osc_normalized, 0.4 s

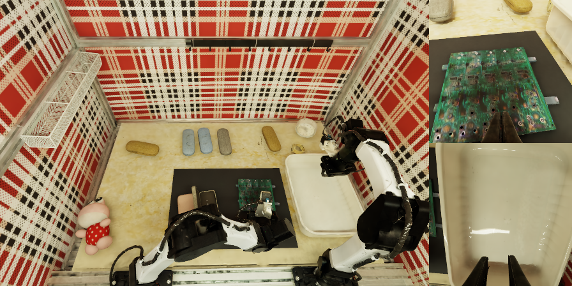R 314 -360 174, 16 2 -99, 9 -100 0, 19. L 246 -125 41, 87 -16 -47, -18 -98 1, 4. Camera -128 80 895, 64 -3 -77, -2 -100 1

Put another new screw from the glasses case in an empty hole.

[0.000, 0.000, 0.000, 0.000, 0.000, 0.000, 0.57, 0.000, 0.004, -0.001, 0.000, 0.000, 0.000, 1.00]
